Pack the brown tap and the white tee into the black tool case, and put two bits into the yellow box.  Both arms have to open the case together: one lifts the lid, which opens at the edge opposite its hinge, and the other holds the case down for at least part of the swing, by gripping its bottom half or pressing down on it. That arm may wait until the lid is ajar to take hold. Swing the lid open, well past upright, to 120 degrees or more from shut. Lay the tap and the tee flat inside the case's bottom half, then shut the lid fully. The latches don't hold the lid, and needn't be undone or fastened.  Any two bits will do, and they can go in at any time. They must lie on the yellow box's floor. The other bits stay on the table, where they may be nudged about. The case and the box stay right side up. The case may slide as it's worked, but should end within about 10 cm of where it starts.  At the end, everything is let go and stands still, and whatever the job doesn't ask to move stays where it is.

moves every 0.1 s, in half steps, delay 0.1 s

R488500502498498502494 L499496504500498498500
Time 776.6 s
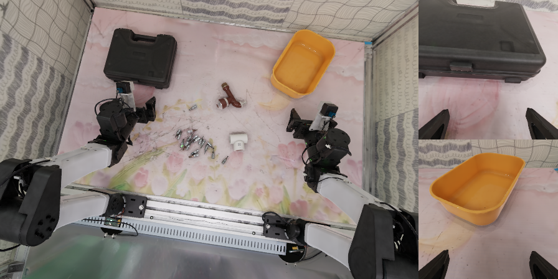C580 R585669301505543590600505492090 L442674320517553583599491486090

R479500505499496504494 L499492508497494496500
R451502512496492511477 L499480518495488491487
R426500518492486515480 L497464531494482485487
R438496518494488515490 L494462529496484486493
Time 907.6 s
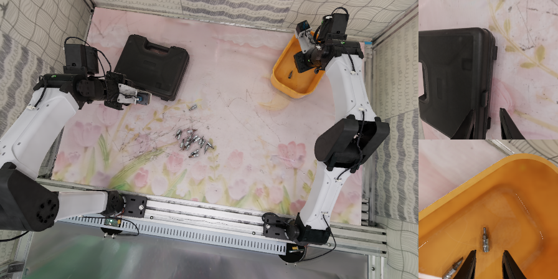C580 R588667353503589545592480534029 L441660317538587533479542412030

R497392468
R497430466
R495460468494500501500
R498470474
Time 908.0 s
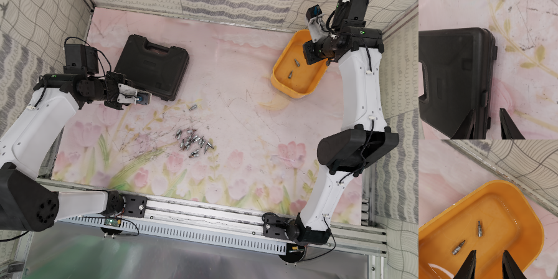C580 R588656351503588547592479533029 L441660317538587533479542412030

R497470480
R498468484
R498466486
R498466486
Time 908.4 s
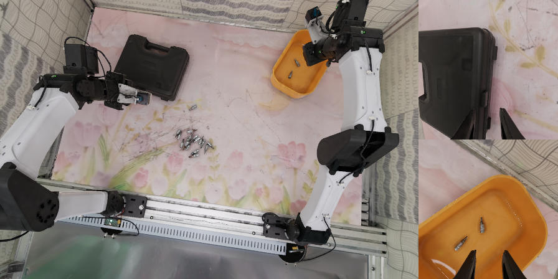C580 R588656350503589545592480534029 L441660317538587533479542412030

R498468488
R499474492
R499488494
R499504496
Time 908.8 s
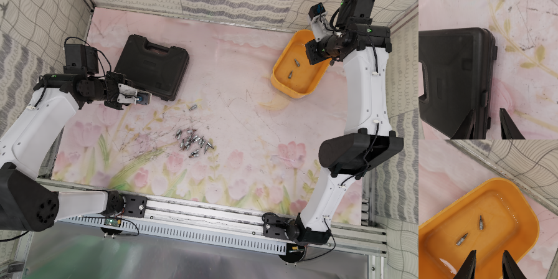C580 R587650349503588548592479533029 L441660317538587533479542412030

R500514498
R500514498
R500512500
R500512502
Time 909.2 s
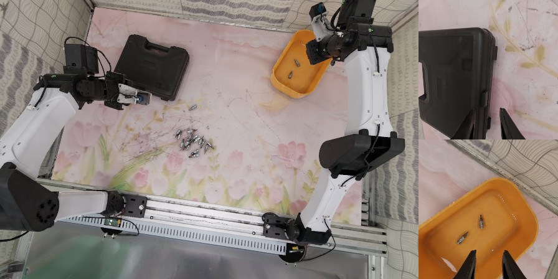C580 R587651349503589546592480533029 L441660317538587533479542412030

R500506502
R501506504
R501506504
R501506504
R500506502
R500506502
R500506502
R500506502
R500504502
R500504502
R500504502
R500504502
R500504502
R500504502
R500504502
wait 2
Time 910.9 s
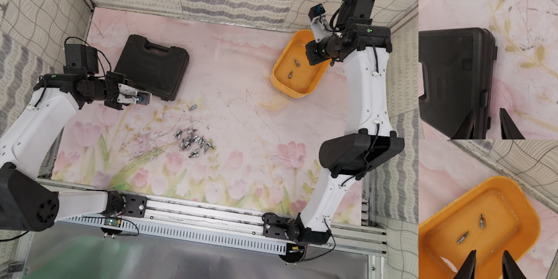C580 R587652349503589546592480533029 L441660317538587533479542412030

hold
hold
hold
hold
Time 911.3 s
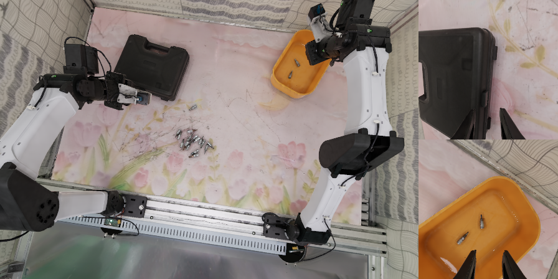C580 R587652349503589546592480533029 L441660317538587533479542412030

done
